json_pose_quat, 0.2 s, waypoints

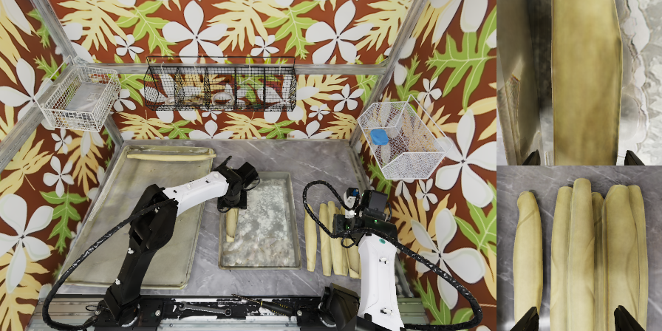R 228 -365 142, 47 -4 -88, -11 -99 -1, 52. L 359 3 46, 23 5 -97, 2 -100 -4, 60. Camera -118 -57 881, 63 0 -78, 0 -100 0
{"right": {"position": [0.228, -0.365, 0.142], "rotation": [0.007, 0.968, -0.053, 0.245], "gripper": 0.052}, "left": {"position": [0.359, 0.003, 0.046], "rotation": [0.022, -0.993, -0.007, -0.118], "gripper": 0.060}}

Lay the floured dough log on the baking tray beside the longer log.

{"right": {"position": [0.228, -0.364, 0.142], "rotation": [0.013, 0.969, -0.051, 0.241], "gripper": 0.051}, "left": {"position": [0.353, 0.003, 0.023], "rotation": [0.013, -0.995, 0.004, -0.103]}}
